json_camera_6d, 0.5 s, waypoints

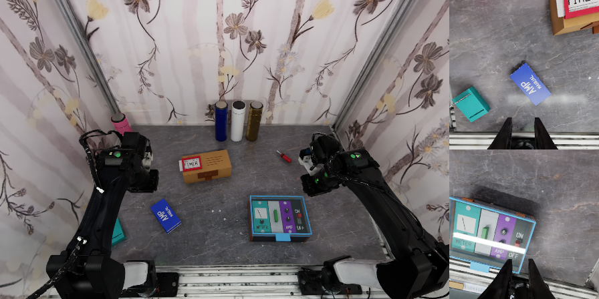R 286 136 758, -8 44 90, 96 -20 18, 19. L -257 127 753, -2 42 91, 100 0 2, 25. Camera 882, 1 -62 -78
{"right": {"position": [0.286, 0.136, 0.758], "rotation": [-0.261, -0.876, 0.406, 0.962, -0.201, 0.185], "gripper": 0.019}, "left": {"position": [-0.257, 0.127, 0.753], "rotation": [-0.007, -0.909, 0.416, 1.000, 0.002, 0.020], "gripper": 0.025}}

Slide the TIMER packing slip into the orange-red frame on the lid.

{"right": {"position": [0.286, 0.133, 0.759], "rotation": [-0.255, -0.883, 0.395, 0.964, -0.198, 0.178], "gripper": 0.019}, "left": {"position": [-0.257, 0.126, 0.754], "rotation": [-0.006, -0.911, 0.411, 1.000, 0.002, 0.019], "gripper": 0.024}}
